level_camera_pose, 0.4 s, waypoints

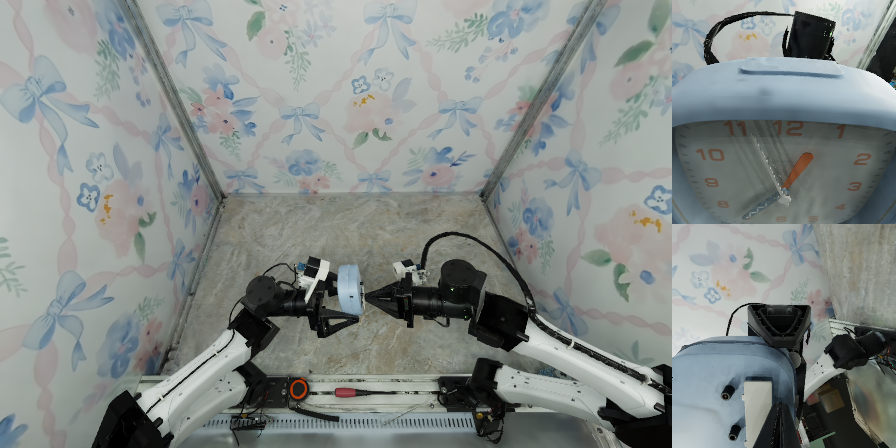R 73 563 255, -95 25 18, 19 93 -32, 0. L 32 568 248, 99 -12 -3, -7 -35 -93, 90. Camera 875, 0 77 63, 100 0 0
R518641314405525518519593468000 L508642312599488497493465407090

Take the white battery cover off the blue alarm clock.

R523640314405525519518593469000 L508642312599488497493465407049
